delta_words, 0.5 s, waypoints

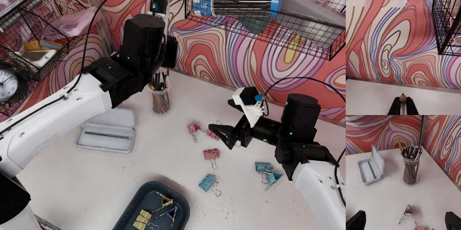R 136 507 313, -76 32 57, 61 2 79, 93. L -20 390 476, 26 32 91, 96 0 -28, 6. Camera 722, 0 85 53, 100 0 0

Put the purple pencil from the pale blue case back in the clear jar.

R right 0 tipaway 0 open 1 L left 1 down 15 near 1 tipaway 0 close 6
